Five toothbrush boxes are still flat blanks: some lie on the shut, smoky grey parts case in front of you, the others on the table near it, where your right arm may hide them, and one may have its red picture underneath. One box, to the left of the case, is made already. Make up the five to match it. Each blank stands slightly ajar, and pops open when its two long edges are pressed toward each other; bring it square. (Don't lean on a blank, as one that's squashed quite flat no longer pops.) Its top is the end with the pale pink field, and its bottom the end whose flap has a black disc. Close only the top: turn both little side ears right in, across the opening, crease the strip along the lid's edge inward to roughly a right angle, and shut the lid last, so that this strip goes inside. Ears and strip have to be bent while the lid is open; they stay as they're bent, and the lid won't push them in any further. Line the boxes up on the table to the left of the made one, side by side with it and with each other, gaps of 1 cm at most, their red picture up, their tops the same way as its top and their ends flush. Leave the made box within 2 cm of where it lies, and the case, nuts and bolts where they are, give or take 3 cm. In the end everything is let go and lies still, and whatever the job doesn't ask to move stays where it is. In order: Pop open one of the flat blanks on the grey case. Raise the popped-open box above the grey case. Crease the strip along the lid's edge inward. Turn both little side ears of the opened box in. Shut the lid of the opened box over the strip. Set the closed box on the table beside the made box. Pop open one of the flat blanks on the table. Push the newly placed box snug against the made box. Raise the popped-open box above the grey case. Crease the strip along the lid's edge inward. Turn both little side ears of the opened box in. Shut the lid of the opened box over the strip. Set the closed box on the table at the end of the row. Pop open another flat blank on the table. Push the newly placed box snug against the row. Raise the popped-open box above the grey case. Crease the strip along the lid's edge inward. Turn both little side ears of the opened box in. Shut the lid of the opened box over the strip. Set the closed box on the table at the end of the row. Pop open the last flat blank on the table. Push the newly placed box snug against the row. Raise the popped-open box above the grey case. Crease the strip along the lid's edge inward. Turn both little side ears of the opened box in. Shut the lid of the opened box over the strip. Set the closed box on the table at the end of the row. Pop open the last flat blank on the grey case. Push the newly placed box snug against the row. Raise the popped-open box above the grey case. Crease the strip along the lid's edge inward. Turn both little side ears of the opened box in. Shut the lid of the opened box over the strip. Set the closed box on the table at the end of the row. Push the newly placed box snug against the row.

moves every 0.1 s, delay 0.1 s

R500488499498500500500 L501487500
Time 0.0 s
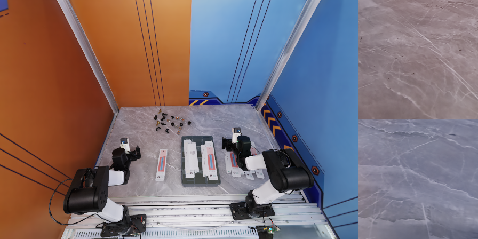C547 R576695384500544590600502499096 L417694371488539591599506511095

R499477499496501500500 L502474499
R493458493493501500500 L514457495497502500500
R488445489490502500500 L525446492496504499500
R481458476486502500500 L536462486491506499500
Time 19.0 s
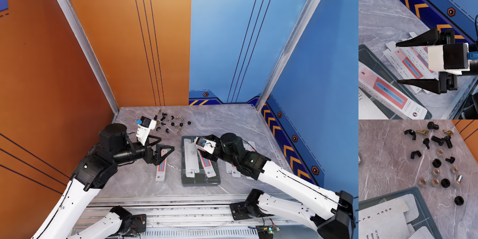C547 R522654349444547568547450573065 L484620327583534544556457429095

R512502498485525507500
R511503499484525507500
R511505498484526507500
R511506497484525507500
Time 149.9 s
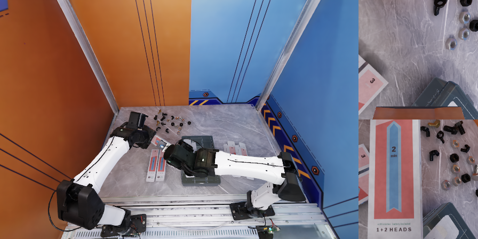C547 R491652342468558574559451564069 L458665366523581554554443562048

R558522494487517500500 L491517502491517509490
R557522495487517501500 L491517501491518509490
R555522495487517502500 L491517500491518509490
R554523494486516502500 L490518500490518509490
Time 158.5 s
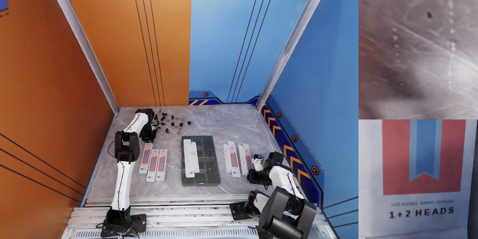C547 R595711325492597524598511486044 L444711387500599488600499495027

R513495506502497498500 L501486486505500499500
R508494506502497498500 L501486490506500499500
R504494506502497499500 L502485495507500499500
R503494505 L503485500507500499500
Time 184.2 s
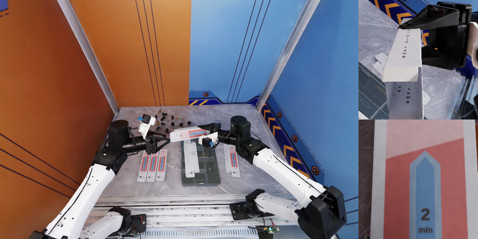C547 R518640358415525547505416554048 L484630340591522534541452422047

L509502505
L507502505
L504502505
L502502505
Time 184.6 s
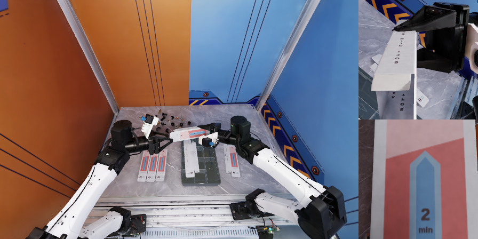C547 R518640358415525547505416554048 L487630340592522534540452422047

L501502505
L501502504
L501502503
hold
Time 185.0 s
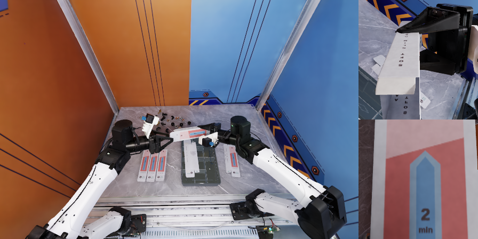C547 R518640358415525547505416554048 L487630341591522534541452423047

hold
hold
hold
L500500500499500500460
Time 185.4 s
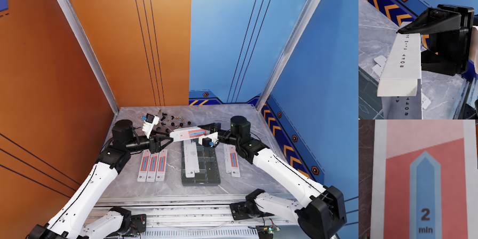C547 R518640358415525547505416554048 L487630342591522534541452422047

L501500500499500500460
L501500500500500500472
L500500500500500501495
hold
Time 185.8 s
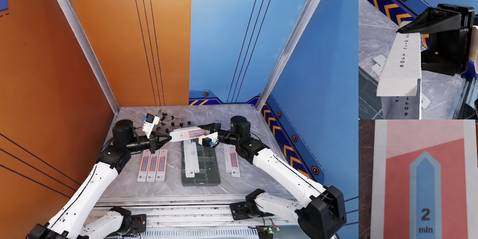C547 R518640358415525547505416554048 L487630342591522534541451423001

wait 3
R497501502500495502490 L502498498500505497500
R494503506500491505490 L504496495500510494500
R489504509501486508490 L509494493500517490500
R485502507502482511490 L512493490501521488500
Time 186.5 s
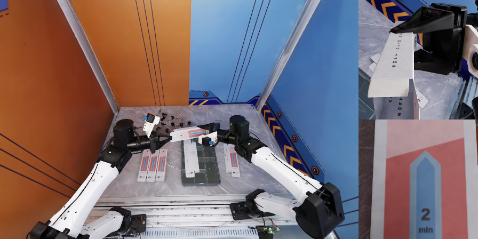C547 R517642360414525544505417556048 L488631342593521531538449422001

R488498501503484510490 L510493489502518489500
R488494498504484509490 L509492489503517490500
R489491496504485509490 L508490489504516490500
R490492498504486509490 L508492492504515491500
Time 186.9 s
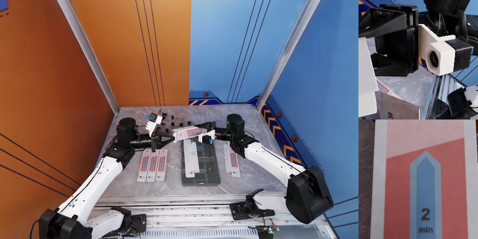C547 R514644363408518534505418557048 L491630340598513516521445419001

R491494498503487507490 L506494494503513492500
R492494498503488507490 L506494494503512492500
R491494498503489507490 L506495494503512492500
R490494499503489507490 L507496495503512492500
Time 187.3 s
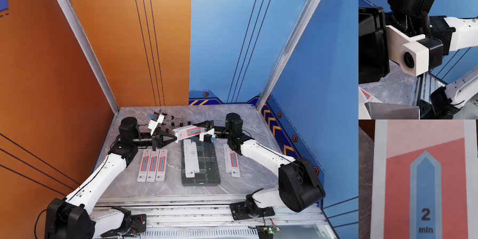C547 R512645364404511525505417556048 L494630340600506505507444417001

R492493499503491505490 L505496497503509494500
R495492497503494503490 L503495497504505496500
R497490496503496502490 L501494497504502497500
R497490496503496502490 L500495497504501498500
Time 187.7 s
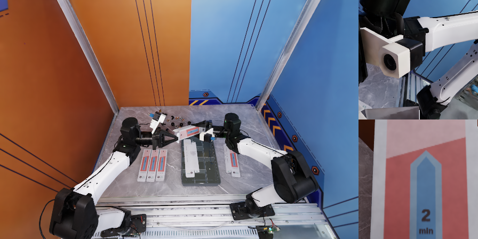C547 R510646365402508520505418557048 L495630339600501497498443418001

R497492497502497501490 L500496498504500498500
R498492497502497501490 L500497499503500499500
R498494498502498501490 L500498500503499499500
R498495498
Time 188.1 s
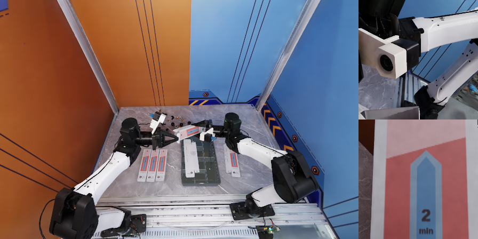C547 R510645365402506518505417555048 L495629339600500495496445417001

R498496498
R498497498
R498497498
R499498498
